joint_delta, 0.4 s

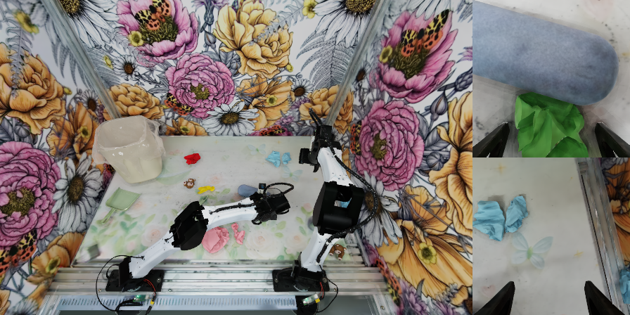R joints -13 105 91 -46 0 -1, 450 -404 156, 48 -11 -87, -20 -98 1, 71. L joints -67 148 129 -56 -27 -60, 279 -177 14, 50 -5 -87, -8 -100 1, 88. Camera -130 -72 878, 64 0 -77, 0 -100 0

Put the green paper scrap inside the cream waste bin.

R500500500500500500499 L500500499505498501497
